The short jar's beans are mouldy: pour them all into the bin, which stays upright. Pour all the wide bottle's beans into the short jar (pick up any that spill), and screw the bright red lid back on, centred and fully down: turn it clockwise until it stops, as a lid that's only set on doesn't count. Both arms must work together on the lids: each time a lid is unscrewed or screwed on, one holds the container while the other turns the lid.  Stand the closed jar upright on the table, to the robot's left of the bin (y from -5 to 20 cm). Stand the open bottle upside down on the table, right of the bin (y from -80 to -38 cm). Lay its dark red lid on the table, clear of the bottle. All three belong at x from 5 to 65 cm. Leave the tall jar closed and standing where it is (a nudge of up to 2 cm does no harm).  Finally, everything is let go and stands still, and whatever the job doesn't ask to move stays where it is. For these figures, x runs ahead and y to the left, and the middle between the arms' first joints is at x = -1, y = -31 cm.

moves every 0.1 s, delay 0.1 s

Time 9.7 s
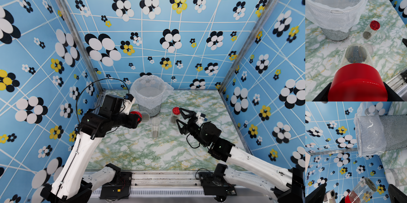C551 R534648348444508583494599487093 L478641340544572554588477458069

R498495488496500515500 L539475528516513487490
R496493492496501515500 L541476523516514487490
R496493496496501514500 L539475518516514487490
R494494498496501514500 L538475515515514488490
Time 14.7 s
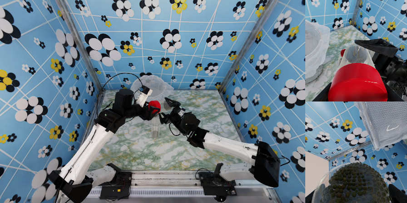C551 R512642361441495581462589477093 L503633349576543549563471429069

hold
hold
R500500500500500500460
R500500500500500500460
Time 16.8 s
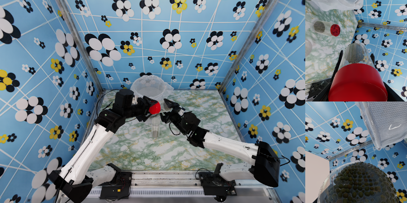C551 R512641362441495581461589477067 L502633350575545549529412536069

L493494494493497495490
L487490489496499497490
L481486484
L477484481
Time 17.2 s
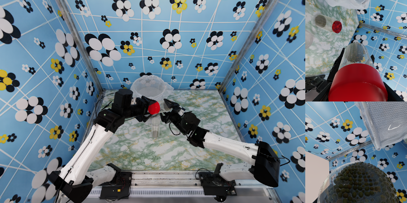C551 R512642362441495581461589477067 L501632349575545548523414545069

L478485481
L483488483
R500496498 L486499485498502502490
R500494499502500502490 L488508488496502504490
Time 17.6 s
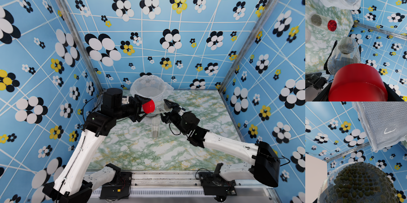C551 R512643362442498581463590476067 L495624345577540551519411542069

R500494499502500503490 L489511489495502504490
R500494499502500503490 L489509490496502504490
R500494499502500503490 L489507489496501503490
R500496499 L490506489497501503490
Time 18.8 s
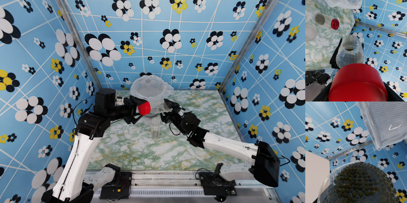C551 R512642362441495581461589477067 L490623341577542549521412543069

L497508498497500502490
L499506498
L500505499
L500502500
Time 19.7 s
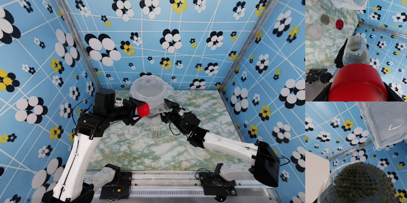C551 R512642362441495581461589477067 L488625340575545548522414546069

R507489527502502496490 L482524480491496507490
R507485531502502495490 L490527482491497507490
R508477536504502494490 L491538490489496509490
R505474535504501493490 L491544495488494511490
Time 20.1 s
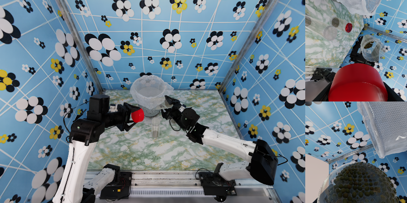C551 R514641369444496583463590479067 L482630335571552548524418553069

R504475538504500492490 L491548497487494512490
R502483527503499493490 L493533498491495509490
R500485527503499492490 L492533500491494509490
R497485530503498491490 L493536500491494510490
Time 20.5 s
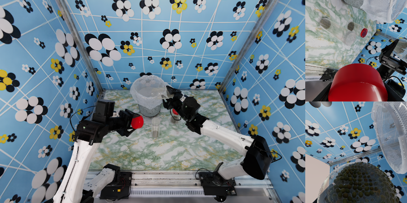C551 R516634380446495584466593484067 L480643333564563543529428562069

R496478538504498491490 L493544499488493511490
R499482528504499493490 L494533500491493509490
R501484528504499493490 L493532501491493509490
R499486531504499492490 L493535501491493510490
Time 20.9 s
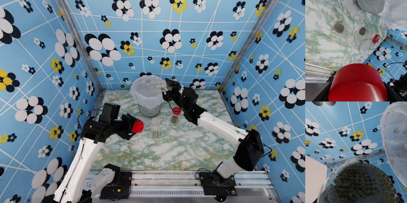C551 R516629391446496584472595487067 L479654333557573539534437570069

R497481539505498491490 L492544500488492512490
R499486529504499492490 L494533501491493509490
R503491530503499492490 L493532502492493510490
R503493533503499491490 L492535501492493511490
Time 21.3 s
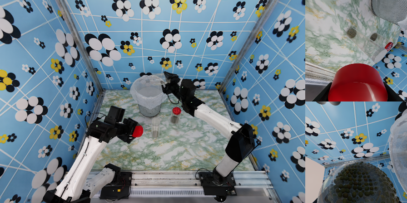C551 R515625401446496584478597491067 L478664331549581533536447576069

R502491542504498491490 L492544499490493512490
R502498545505498490490 L490547498489492514490
R503505545504499489490 L489547497489491514490
R502508542504498489490 L489544497490491514490
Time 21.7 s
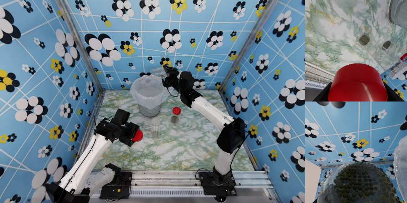C551 R515624414445496584485599495067 L477677330539589525539460583069

R500506532505498487490 L487544496490491514490
R501504524507498486490 L487544495491491515490
R501500518508498486490 L486544494491492515490
R501496511510499486490 L486544491490492516490
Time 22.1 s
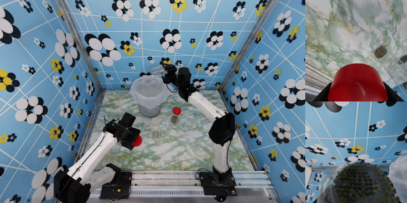C551 R514627425444499583496600499067 L474692327527595515539475589069

R502494506510499484490 L484544491491492516490
R503495503511500484490 L484543490491492516490
R501493502512500482490 L483543489492492516490
R500493501514501480490 L483543488492492516490
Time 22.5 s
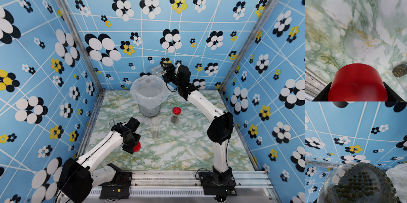C551 R514627426444499583510599508067 L471706324514599505537490592069

R501493501512501483490 L486533491495494513490
R500494501513501482490 L488527494497495510490
R498494500514501480490 L491523498500496507490
R496492498516501478490 L492523498500497506490
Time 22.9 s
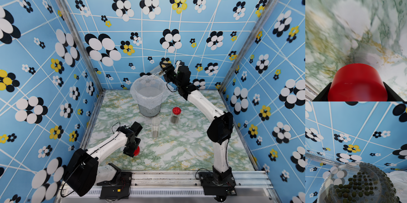C551 R514626426443499582526595519067 L469716322506600500534498594069

R493491496517501477490 L493522497499497506490
R490492494517501476490 L494514498500498505490
R489492493517501476490 L494508499500498505490
R489491493518502475490 L493504498500498505490
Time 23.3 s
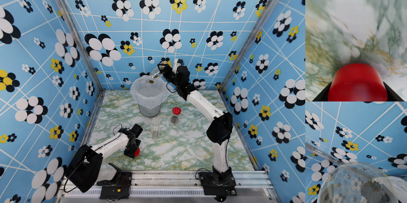C551 R512626425443499582545583533067 L469721322505600500533498594069

R489491493518502475490 L492504496499498506490
R489492492518502475490 L491504494498498506490
R488493492517502476490 L491504494498498506490
R488494492517503476490 L492503494498498506490
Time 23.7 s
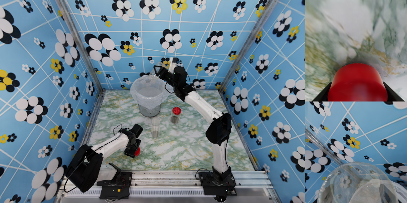C551 R507624422442498581562564546067 L469722323505600502533497594069

R488493492517503476490 L493502494498499504490
R492493495513503482490 L495501495498499503490
R494493496511502484490 L497501496
R495494497510503486490 L499500498
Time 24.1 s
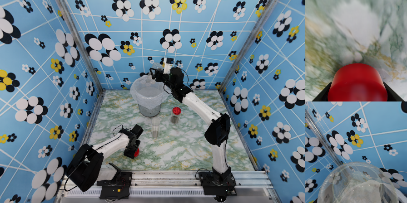C551 R502623419442498581573543553067 L467722321501600501532499595069

R495496497509502486490
R494498497507502488490
R494497497507502489490
R495497497507502489490
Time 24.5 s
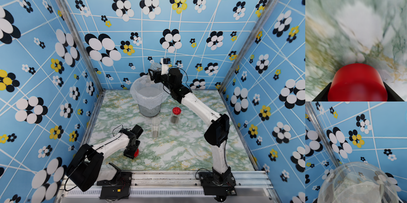C551 R500623417442498582578529556067 L467722321500600500531500595069

R494498497507502489490
R495498498506501491490
R498498500504501494490
R500498502502501496490
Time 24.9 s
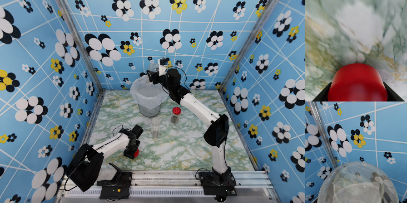C551 R498622416442498582580518557067 L467722321500600500531500595069

R501498503
R501498502
R501499502
R501501502
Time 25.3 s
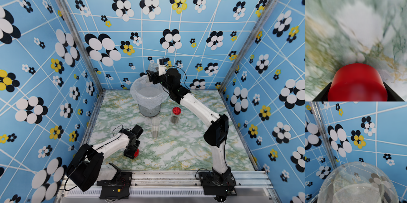C551 R498621416442497582581515557067 L467722321500600500531500595069

R500502502
R500502502
hold
hold
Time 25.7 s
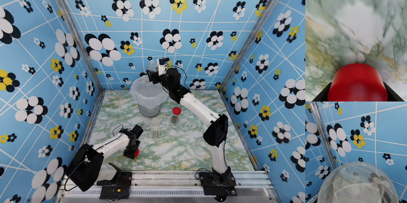C551 R498622416443498582581515557067 L467722321500600500531500595069

hold
hold
hold
R514494505502501501490 L500500501500500500524
R527489511503502501490 L501500501500500500524
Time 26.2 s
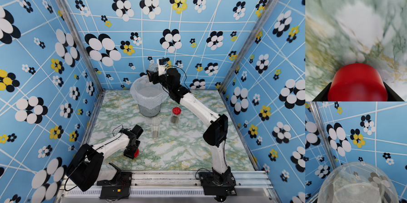C551 R498622416443499582581515557067 L467722321500600500531500595070

R530487511504502500490 L501500501500500499521
R538484512505502500490
R541480510506501500490
R540477506507500500490
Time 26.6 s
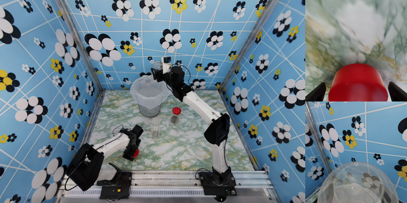C551 R507623422447499584584513553067 L467723321500600499531501595092

R543474503508500500490 L500493501
R544471501509500501490 L500488501
R543470499510499501490 L500483501
R541477501509499500490 L500479500
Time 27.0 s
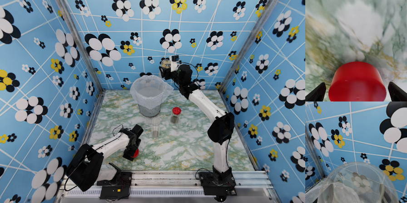C551 R520624429450499586586510550067 L467721321501600500531500595092

R539486502508499499490 L498478498
R536493502508499499490 L497478496
R532501502506498498490 L496480496
R529504502506498499490 L496482495
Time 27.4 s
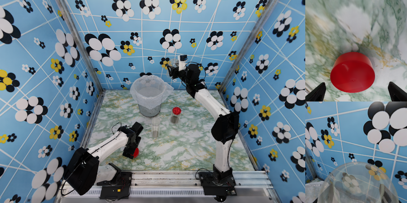C551 R533626434452498588587507548067 L468715322502600501531498595092

R527503501507498499490 L496483495
R524508501506498499490 L497488495
R521513501505498499490 L497492496
R520516502505497499490 L497496496
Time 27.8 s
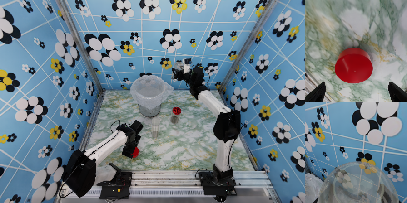C551 R542635437453499588588505547067 L468711322501600500531499595092

R518522502504497499490 L497497497
R517528503503497498490 L498497498
R515536504501498498490 L499497499
R513542504500498498490 L499497499
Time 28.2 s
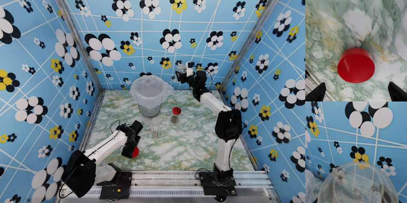C551 R549642439453498588588503547067 L467710321501600500531500595092

R513546504500498498490 L500498500
R514547503500497498490
R516545502500497498490
R517542501
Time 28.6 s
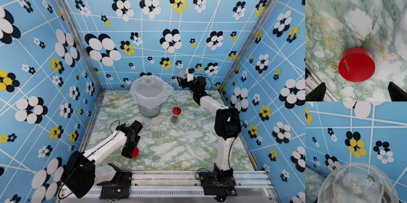C551 R554656441453502588588503547067 L467710321501600500531500595092

R516541500501498499490
R515541498501498499490
R515542497501498498490
R516542496
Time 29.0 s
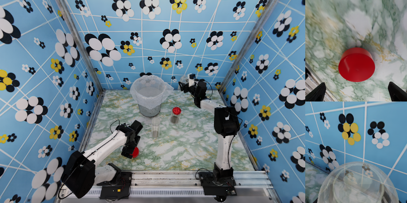C551 R559670442453505588588503547067 L467710321501600500532500595092

R518542496501498498490
R518542494
R517541493500498498490
R513538493
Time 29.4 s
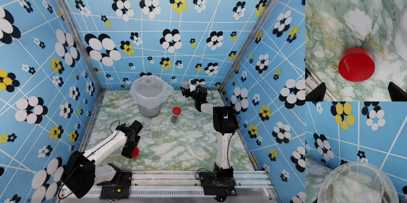C551 R565684442453507588588502547067 L467710321501600500532500595092

R510533493
R507527493
R504524493
R502519493
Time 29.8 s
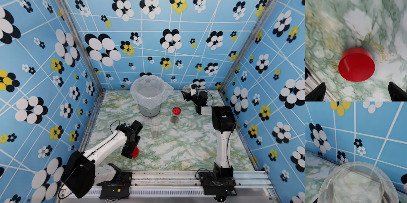C551 R569694442453508588588501547067 L467710321501600500532500595092

R501517494
R500515494
R501515494
R501515494
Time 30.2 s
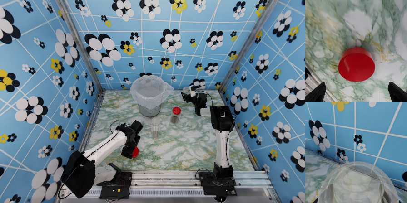C551 R569698442453507588588500547067 L467710321501600500532500595092

R501515494
R501516494
R501514494
R501511494
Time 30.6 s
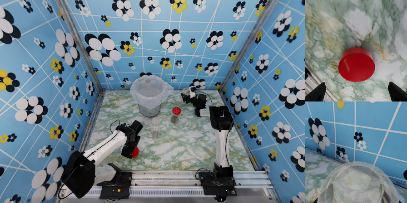C551 R569700442453506588588500547067 L467710321501600500532500595092

R501508494
R501507494
R501507494
R501507495
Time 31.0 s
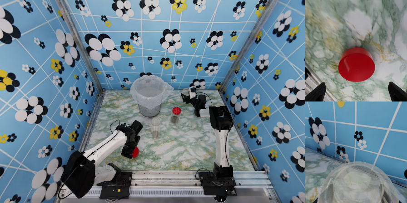C551 R569701441452506588588500548067 L467710321501600500532500595092

R501505497
R500503498
hold
hold
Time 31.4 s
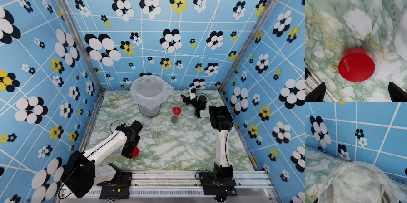C551 R569703440452506587587500548067 L467710321501600500532500595092

hold
hold
R500500500499501500527 L505493505505500497500
R500500500499501500527 L511486509511500493500
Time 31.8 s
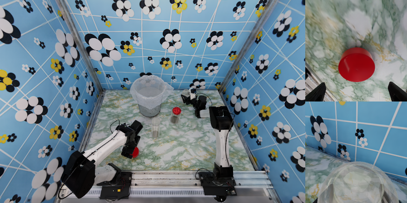C551 R569703440452506587587500549068 L467710321501600500532500595092

R500500500499501500523 L516477514517499489500
L520472516520499486500
R504490495 L520470516520498485500
R507480489 L521469516519498484500
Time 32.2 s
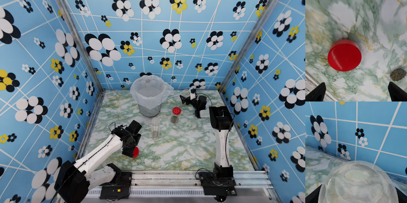C551 R569703440452507587587501549092 L471703324511598515531482593092

R509467484 L521468516519498484500
R512447483503500500500 L522466517520498483500
R512434483506500500500 L523464517520498482500
R511435482505499500500 L523463518521498482500
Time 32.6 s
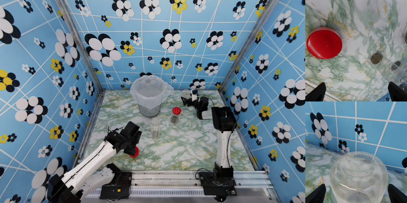C551 R572701434453511588588502547092 L476693328526591534527460588092

R504445484500500499500 L523462518521498482500
R499454487495500499500 L523462519521497482500
R492460490489502498500 L523461519521497481500
R488465491485503497500 L523461519521497481500
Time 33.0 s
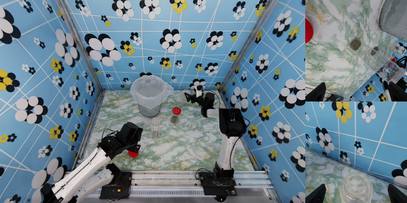C551 R575684430453510588588501547092 L483681331541576550518439577092

R482469490481504496500 L523460519521497481500
R478471488480504496500 L525459520521498480500
R478479483477505495500 L526456520521498479500
R480487479475506495500 L527453519521498478500
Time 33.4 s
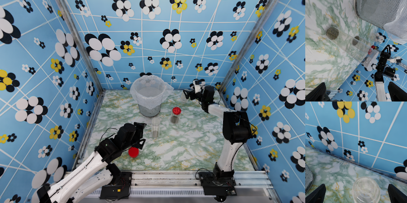C551 R569676428456525586590506544092 L490670335553558562507424565092

R481495476473506494500 L527449518522498477500
R481499473472507494500 L527448518522498476500
R481498468472507494500 L526448518522497476500
R482496464473508494500 L526448517522497476500
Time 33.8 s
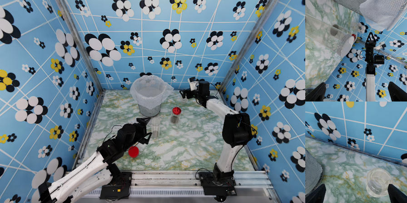C551 R561676423461548579592510539092 L497659338562535570493414550092

R484494460473508493500 L524447516522497475500
R485492456473508492500 L520445514522497474500
R487492453473508492500 L515447511521496475500
R488498449472508491500 L511449508521496476500
